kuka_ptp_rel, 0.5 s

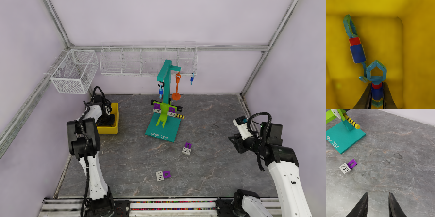R joints -12 52 52 -50 -25 -26, 259 -286 216, 66 29 -69, 40 -92 0, 30. L joints 11 124 93 -44 3 10, 463 388 31, 26 0 -97, 2 -100 0, 15. Camera -102 56 877, 63 -1 -77, -1 -100 1

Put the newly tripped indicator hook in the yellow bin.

R: GRIP(30.9)
L: PTP_REL {A1 0.01, A2 0.33, A3 0.56, A4 -0.44, A5 0.31, A6 0.05}
L: GRIP(41.9)
